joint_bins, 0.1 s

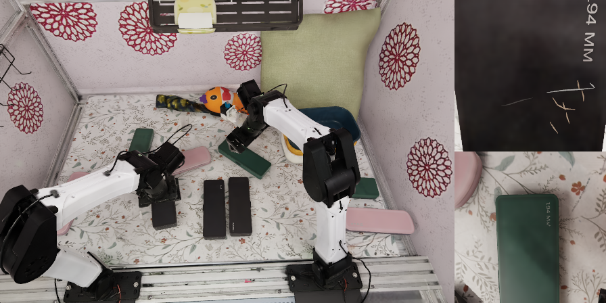R joints 22 117 97 -54 -8 -23, 417 -101 108, 24 24 -94, 73 -68 1, 93. L joints -38 87 56 -52 -8 -48, 234 153 74, 20 4 -98, 16 -99 0, 69. Camera -139 -30 838, 57 -2 -82, -4 -100 0

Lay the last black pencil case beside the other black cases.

129 127 127 129 130 132 255 121 133 131 129 129 129 78
